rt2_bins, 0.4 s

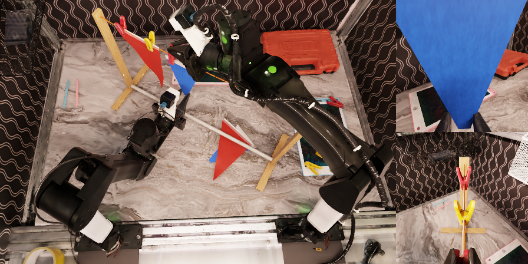R 401 72 367, 50 81 -31, 85 -53 0, 14. L 386 62 174, 84 -54 1, -54 -84 -5, 23. Camera -7 29 866, 37 -1 -93, -4 -100 -1

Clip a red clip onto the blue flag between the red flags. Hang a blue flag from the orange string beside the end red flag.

0 129 130 122 128 128 128 255 128 128 129 128 128 128 208
